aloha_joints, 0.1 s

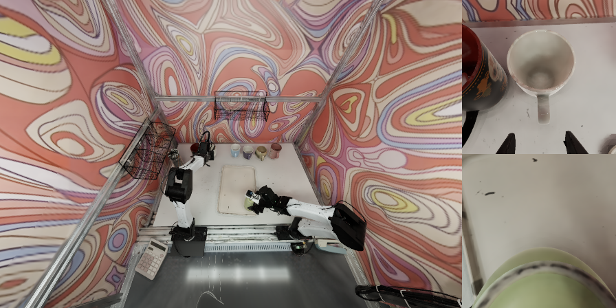R joints 50 69 23 -5 -9 -13, 167 -68 57, 28 58 -77, 91 -42 1, 80. L joints -10 109 77 -13 -7 -7, 513 232 123, 70 -1 -71, 0 -100 0, 45. Camera -121 71 903, 63 -1 -77, -1 -100 1
[-0.175, 1.905, 1.343, -0.221, -0.114, -0.124, 0.49, 0.866, 1.196, 0.398, -0.093, -0.160, -0.225, 0.86]

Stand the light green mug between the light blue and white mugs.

[-0.183, 1.872, 1.328, -0.240, -0.114, -0.136, 0.49, 0.863, 1.190, 0.405, -0.081, -0.153, -0.221, 0.41]
